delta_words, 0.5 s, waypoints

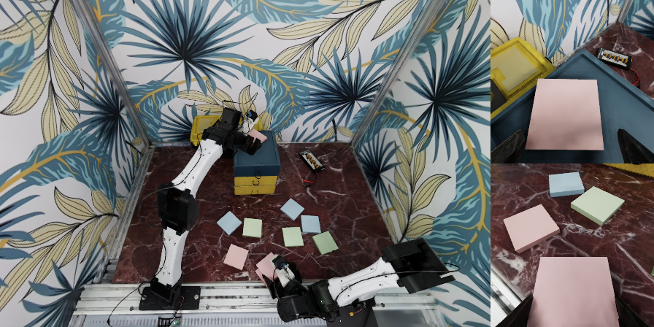R 120 844 178, -49 58 65, 80 1 60, 75. L 35 634 626, 52 64 56, 74 -2 -67, 93. Camera 882, 2 78 62, 100 -2 0

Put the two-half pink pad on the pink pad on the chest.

R left 9 up 150 away 138 tipaway 1 ccw 5 tipright 1 close 11 L left 89 up 26 near 156 tipaway 3 ccw 11 tipright 1 open 1
